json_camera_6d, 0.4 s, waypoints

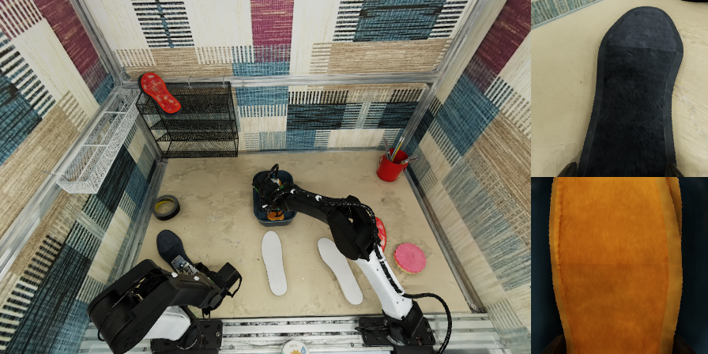R 38 107 996, 1 14 99, 100 -6 0, 64. L -267 327 835, -65 -10 75, 64 -60 47, 53. Camera 866, -2 -63 -78
{"right": {"position": [0.038, 0.107, 0.996], "rotation": [-0.055, -0.988, 0.143, 0.998, -0.057, -0.004], "gripper": 0.064}, "left": {"position": [-0.267, 0.327, 0.835], "rotation": [-0.406, -0.791, -0.458, 0.643, -0.603, 0.472], "gripper": 0.053}}

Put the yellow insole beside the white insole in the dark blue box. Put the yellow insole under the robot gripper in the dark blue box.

{"right": {"position": [0.041, 0.106, 0.994], "rotation": [-0.057, -0.987, 0.148, 0.998, -0.058, -0.005], "gripper": 0.081}, "left": {"position": [-0.259, 0.328, 0.834], "rotation": [-0.462, -0.798, -0.386, 0.645, -0.601, 0.471], "gripper": 0.000}}
